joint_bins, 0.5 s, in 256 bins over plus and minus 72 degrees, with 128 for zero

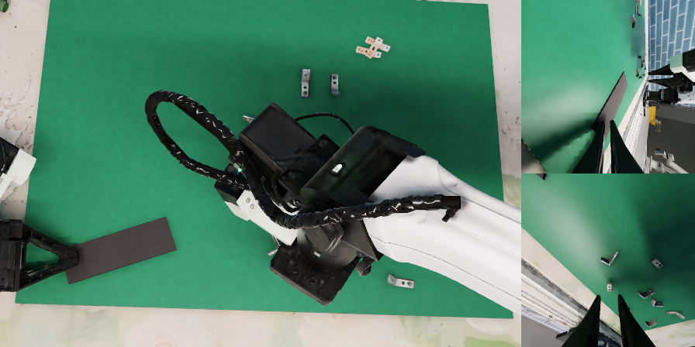R joints 46 90 56 -56 1 -10, 181 -124 50, 0 -1 -100, 82 -58 0, 23. L joints -9 88 19 3 56 -15, 196 132 19, 8 -85 -52, -18 -52 83, 7. Camera 1 -3 854, 32 -8 -94, -4 -100 7

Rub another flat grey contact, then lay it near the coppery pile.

128 132 123 137 128 127 64 128 128 128 128 128 128 20
